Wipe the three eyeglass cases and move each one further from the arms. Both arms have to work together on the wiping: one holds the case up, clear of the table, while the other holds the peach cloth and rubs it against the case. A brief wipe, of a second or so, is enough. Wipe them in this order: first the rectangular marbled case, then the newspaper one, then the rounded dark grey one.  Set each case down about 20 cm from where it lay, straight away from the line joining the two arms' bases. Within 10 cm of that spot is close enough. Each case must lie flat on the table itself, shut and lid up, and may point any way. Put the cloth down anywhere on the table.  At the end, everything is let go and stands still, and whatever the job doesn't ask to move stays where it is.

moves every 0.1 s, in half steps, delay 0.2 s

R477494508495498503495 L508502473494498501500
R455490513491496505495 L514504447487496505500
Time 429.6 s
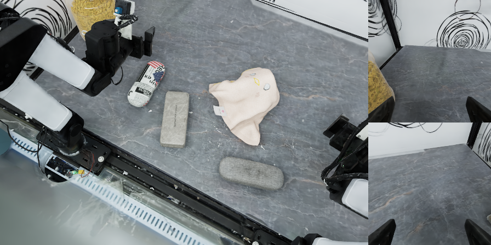C565 R615658322549542577582509443092 L471647396531523592594504467093

R438480520488496507492 L518506424482492505500
R438470525489498504494 L510516419476488506500
R446470523487502505492 L497536420470482512500
R448478517483504507495 L489546422466478517500
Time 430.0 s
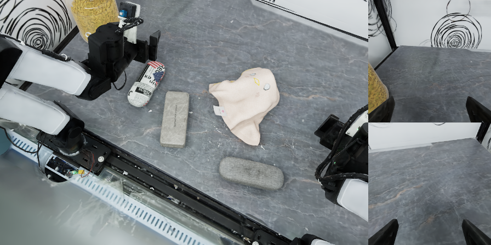C565 R605656325543547577585508448083 L477643386535525590593502464093

R446482514482506508493 L490538423467476516500
R445480512481506506495 L490524428471476514500
R445478512482506505492 L488520429475474512500
R447476511482506505495 L486518428477474513500
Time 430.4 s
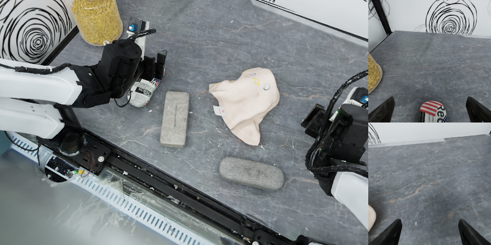C565 R594654330539555574586507450074 L481647372531540586594501465093

R448474510484506504492 L483516427477474513500
R447474511484506504495 L483514427479474512500
R447476511482506505492 L481512428479474512500
R444480510481504506495 L479510429481474511500
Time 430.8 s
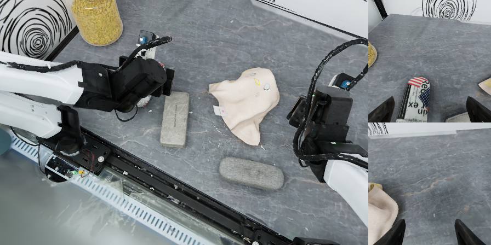C565 R583650333535562570587505451065 L486649358526553581595501469093

R444484510480504504492 L480508431482474510500
R443486509480504504495 L480504431485476510500
R443486509479504503492 L482502430485476510500
R446486509479506503495 L484502429482478510500
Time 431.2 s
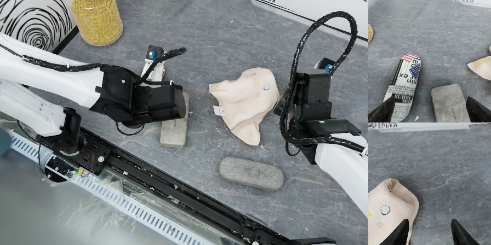C565 R571647337531569565588505454054 L489650343519564574597500475093

R446484509480506502492 L486502428480480509500
R445482508480504502495 L486502428481480511500
R468488499484506500500 L479502454487484509500
R472488499486506499495 L480502459488486511500
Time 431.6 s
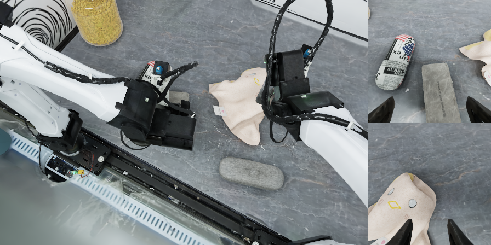C565 R561645340528575560589503454045 L492651332516571568598498480093

R474490498486506499495 L479502461491488512500
R468488504487502498500 L489498458491488512500
R479488503492502498500 L486498471495492512500
R484490500492504498495 L481498478495492512500
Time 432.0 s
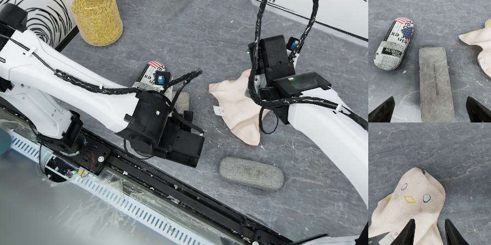C565 R555643342526579555589502454041 L493652324513577563599497484093

R486492499492504498495 L480498484498494513500
R483490502494502497500 L484496479498496513500
R483488502495502498500 L486496483500496512500
R488488502495502498500 L483496486500496512500
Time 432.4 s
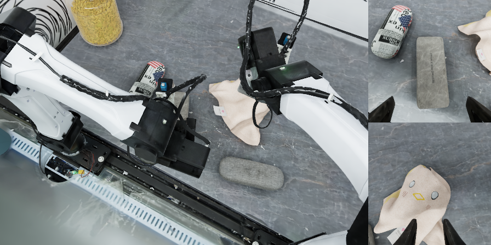C565 R552643342526581553589501454037 L494652319511580560599497486093

R489488504 L483496489500496512500
R486490503495500498500 L483496489500496512500
R485492501 L485496490501496511500
R489494501 L484496495504498511500
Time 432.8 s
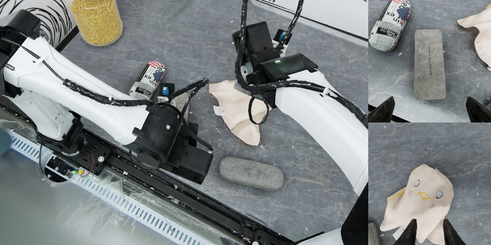C565 R550642343526582551589501454037 L495652316510582557599496488093

R493494499 L480494502505498513500
R497494499 L480494504507498512500
R497494499 L481492506507498512500
R496494502 L481494506506498511500
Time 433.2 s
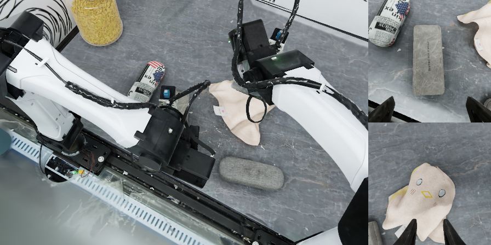C565 R549642343526583550589500454037 L495652315510582556599496488093

R496494502 L481494506506500511500
R496494502 L482494505506500511500
L485496506505500509500
L491498505503500505500
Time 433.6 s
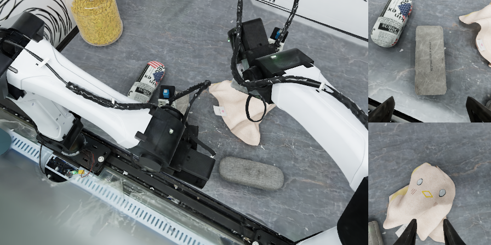C565 R548641343526583550589500454037 L494652315507582557599499489093

L496498505
hold
hold
hold
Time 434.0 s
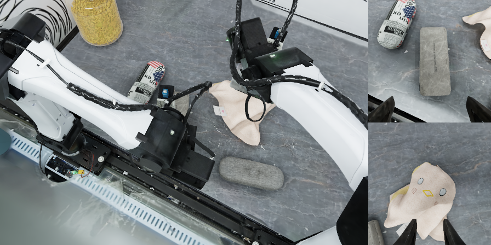C565 R548641343526583549589500454037 L492652316505581558599502489093

hold
R511506524502498499500 L509518516
R521516546500494500500 L515536531
R526534559500492500500 L518556538
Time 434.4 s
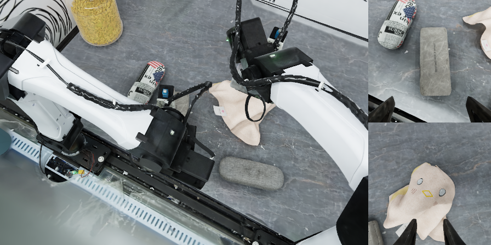C565 R548641343526583549589499454037 L493652316505581558599502489093

R526546563501488502500 L521570539502500499500
R513554545504488503500 L522570524
R499552530505488504500 L523564513502504495500
R493552516505490504500 L520554507501504493500
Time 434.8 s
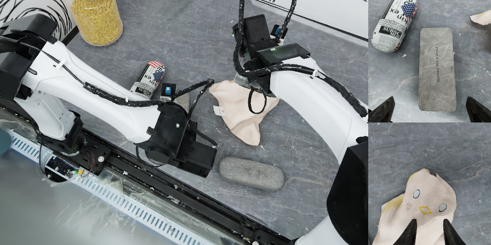C565 R553649351527583549590497456037 L493662321501582558599505491093

R495540507503492505500 L516536505502504492500
R497538506503494505500 L513530507502502492500
R497532506503496505500 L510528506503502494500
R497534504500496504500 L508528507
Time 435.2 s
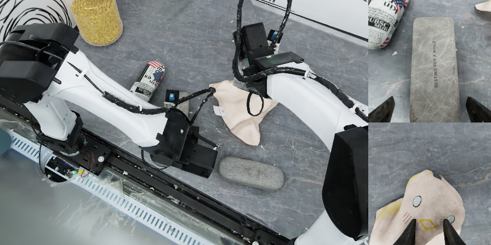C565 R552653352526582550591497458037 L495667321503582557599503490093

R498536501500496504500 L504528507
R499536498 L504524507
R499534498 L504524507
R498534501 L504524507
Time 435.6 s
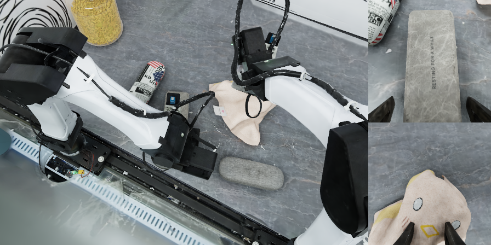C565 R552656353526582551591498458036 L495670321504582557599502490093

R498530501 L502522508
R499526498 L502516508
R500522496497496504500 L502510508
R500522496496496505500 L500508509
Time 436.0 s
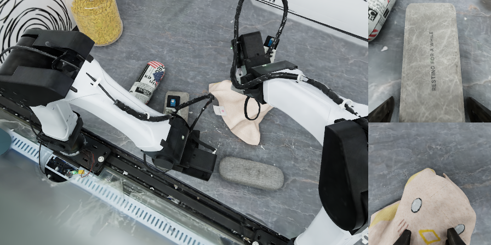C565 R552658354526582552591499458036 L496673321504582557599502490093

R501522493495496503500 L499508507
R499520494495496503500 L498506508
R501520493495496503500 L499506507
R501516493 L501502506
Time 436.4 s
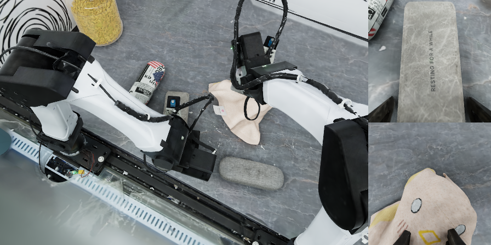C565 R552659354525581552591499458036 L496673322505581558599501489093

R501516493
R501516490
R501514490
R500514488
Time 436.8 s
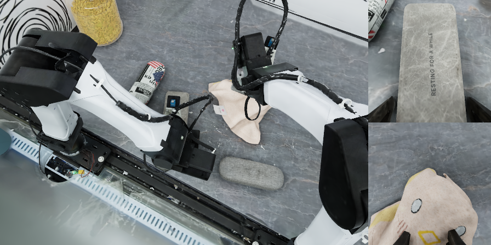C565 R552659354524581553591500459036 L496674322506581558599501489093

R500514488
R501512490
R501512490
R501512490
R501512490
R501512490
R501512490495500498463 L499500498498500501460
R501512490496500500463 L497500499498500501460
R502514487493500499485 L497500499498500501460
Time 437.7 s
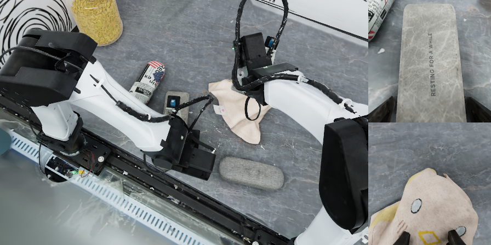C565 R552659355524581554591501459015 L496674322506581558599501489074

R501512486493500499491 L497500499498500501460
R500512488493500499492 L497500499498500501460
R500512488493500499492 L497500499498500501460
R500510488
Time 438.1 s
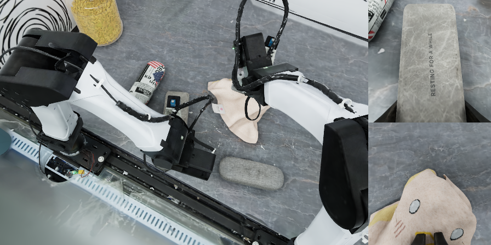C565 R552659355524581554591501459009 L496674322506581558599501489068

R500510488
R500510488
R500510488
R500510488
R500510488
R500510488
R500510488
R500510488
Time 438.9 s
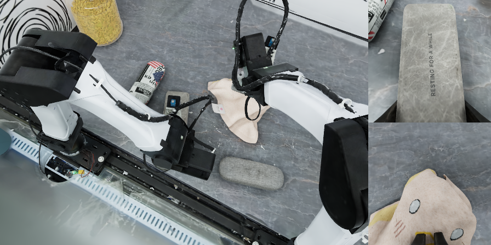C565 R552659355524581554591501459009 L496674322506581558599501489068

R500510488
R500510488
R500510488
R500510488
R501482490495496498492 L504476503500506500490
R501454490495492498492 L506450506500516500490
R513430495495480498492 L519438522500530500490
R522406499497470499492 L534434536504544498490
R535388510503462501492 L546450550507554501490
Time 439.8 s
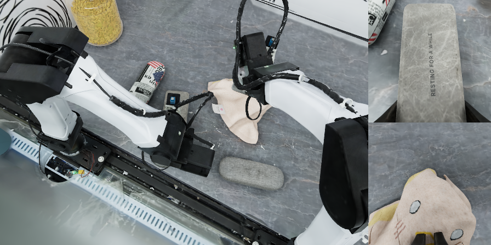C565 R553659354522583551593499462009 L496669323508583555599501485068

R541372525512458500492 L558462552509560500490
R525352546519456501492 L573472554509564495490
R507364546525466500492 L568476533509550491490
R493356550527464499492 L576472534508552489490
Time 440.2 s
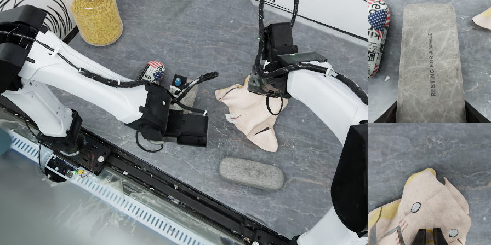C565 R561652353510589545598499480009 L498665333517585551592505461068

R478358547527462499492 L582470537508554486490
R464346552527458499492 L589466549507558484490
R455350555527458499492 L593464556508560482490
R447366550522458499492 L598460553507566480490
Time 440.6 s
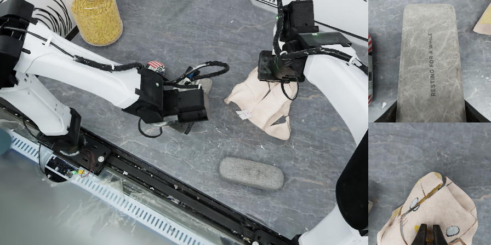C565 R558642357501588548600501496009 L502665338524586545583506444068

R461406533517470498492 L602458553507568480490
R477432520515482499491 L605456554509568479490
R485444510515490499492 L612454555508568477490
R487442518520494498492 L616450557509570475490
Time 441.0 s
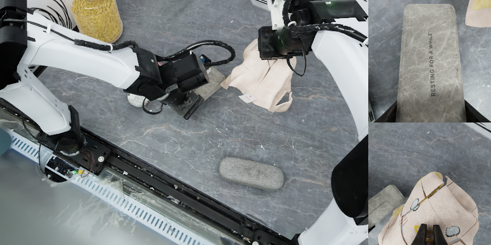C565 R554632361493587549599502511009 L507665347534588533565503424068

R485464510521496497491 L602448540511552474490
R481488499524498498492 L583452523513536474490
R473496472521500497492 L568456511514522476490
R469478456524502498491 L565458510513516477490
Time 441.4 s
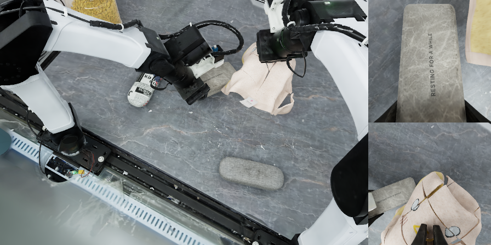C565 R552637359491588546599503514009 L513664354541588522547500412068

R474440482532502501491 L562458514513510477490
R480426493533504502492 L563456515513506474490
R486430499530506501492 L560456517513504474490
R495440516526506502491 L550462516511502478490
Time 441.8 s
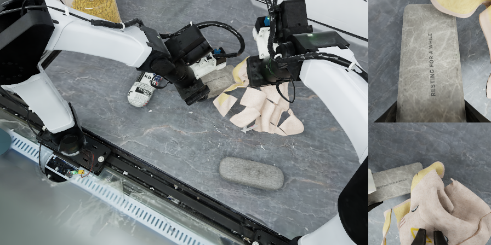C565 R548641349491589546599501516009 L516663353544587521541501409068

R501442536523504501491 L535472515509500484490
R515442569523504501492 L527478512507500487490
R524444594523504501491 L523480508505500488490
R524452594521504500492 L518484504503500489490
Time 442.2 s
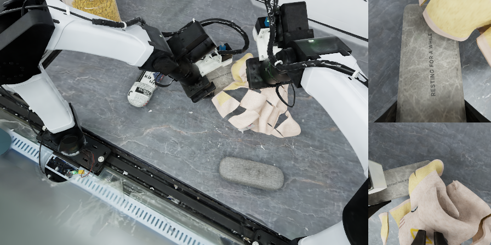C565 R548639351492587548599501516009 L519661355548585524541502409068

R522460581519502501492 L515486499500502491490
R505460543519502501491 L512488498499502494490
R493456516520502503491 L509492495497502495490
R480454484520502503492 L506494494
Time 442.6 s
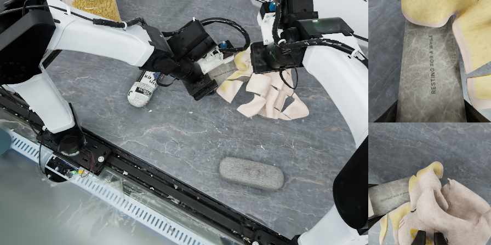C565 R552639358492588548599500515009 L520660356549583525542503409069

R473452460520502503492 L503496494
R469444456522502502491 L502496499
R467446461520502503492 L500496504
R484454495517504502491 L497496511
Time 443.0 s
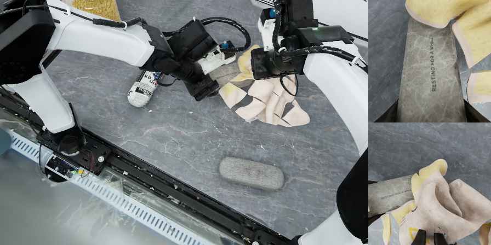C565 R550639352492587548599500515009 L521660354552583521539499408068

R502460524514506501492 L493498513505496502490
R513462545514506501492 L492500511505496502490
R517462557514504501491 L493500508504496503490
R516464558514504501492 L493502504
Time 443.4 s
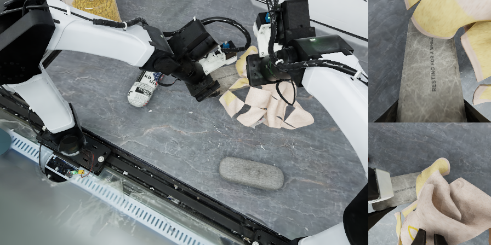C565 R547638351491586550599501516009 L522659354553582523540500408068

R514462554514502501491 L493502499
R508458548516500500491 L495502496
R504456545517500502491 L496502493
R506454545519500501491 L497502490
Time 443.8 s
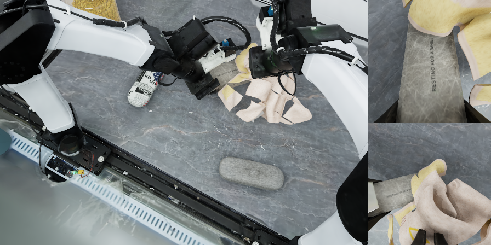C565 R550639356492587548599501515009 L521659356552582526542502409068

R505454547520502503491 L498502492
R506452549522502502492 L498502492
R506452552522502502492 L498502492
R505452547522502502492 L498502492
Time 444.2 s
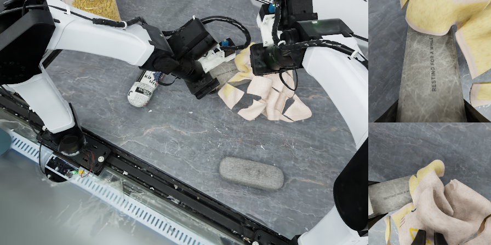C565 R551640357492588547599501515009 L521659356551582525542502409068

R503452542522502502492 L501500493
R501452536522502502492 L501500493
R501452536522504502492 L502502495
R501452536522504502492 L500500496
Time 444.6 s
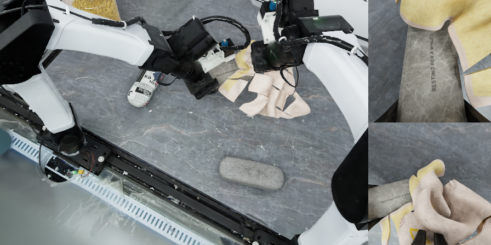C565 R551640359491588547599501516009 L521659356551582525542502409068

R501452536522504502492 L501500497
R500456534522504502492
R502462529517504502491
R503474519512504500492 L497506504
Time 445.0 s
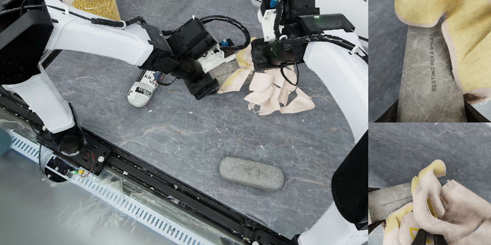C565 R551637361491586550599501516009 L521658355552582523540500409068

R502478512509504500492 L497506504
R503488505 L497506504
R503496496 L496506505
R501498493 L497506504
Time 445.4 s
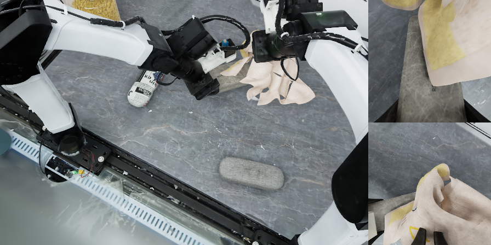C565 R551634364491583555599501514009 L521658354553582523540500408068

R501500493 L497506504
R501500493 L497506504
R499500494 L497506504
R499500494 L497506504
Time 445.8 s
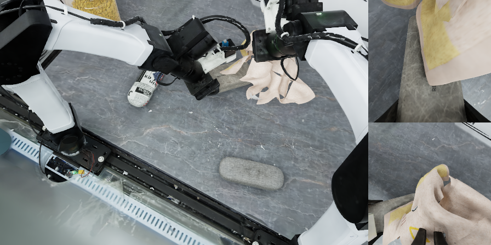C565 R551634364492583555599501514009 L521658355552582523540500408068

R499500494 L497506504
R501500493 L497506504
R501500493 L499506503
R501500493 L499506503
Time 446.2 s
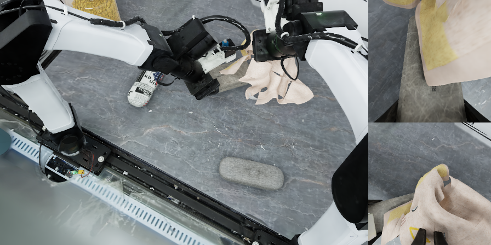C565 R552634364492583556599501514009 L521658355552582524540501409068

R499502494 L498504501
R499504494
R502506495
R502506495
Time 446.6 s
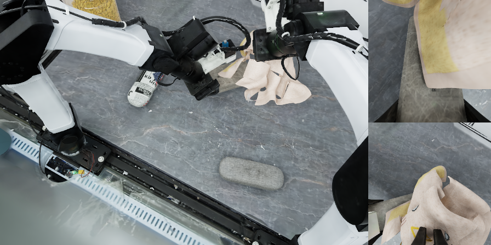C565 R552633364492582556599500514009 L521659355552582524541501409068

R502506495
R500506496
R500504496
R501504497
R499502498
hold
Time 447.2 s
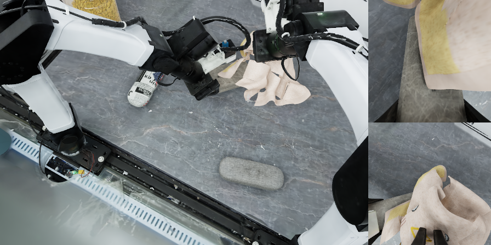C565 R552634364492583555599501514009 L521659355552582524541501409068

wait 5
R501470502
R501440502
R499432503
R499450519503494501491 L491506516500486500490
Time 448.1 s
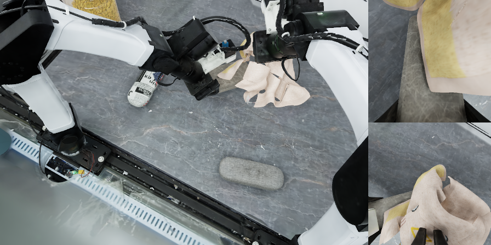C565 R552629363492583555599501514009 L521659355552582524541501409068

R497488524500490500491 L483512532500472500490
R496508534497486499491 L474520544500460500490
R495520544497484499491 L468528550499454503490
R493524550496482500491 L461540553500450504490
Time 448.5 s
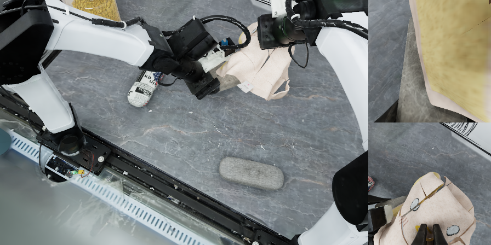C565 R551622365491581558599500517009 L521658357551581528547500412068

R488520548498480501491 L458548553498448505490
R485516547498480501491 L462552546498448505490
R484514541499482503491 L465548540500452504490
R484516534498484501491 L470542533502460504490
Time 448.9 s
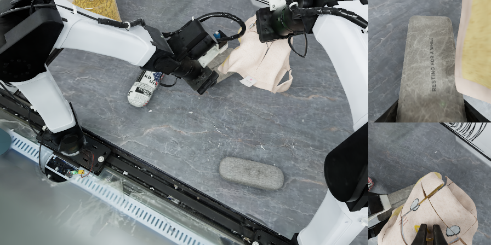C565 R550623372486581557597499525009 L518664364542582539568500426068

R486518528498486501491 L474538523502468504490
R488520525498490501491 L477536517502474504490
R487520523498490501491 L479536512500480504490
R487520523496492502491 L479536507500484504490
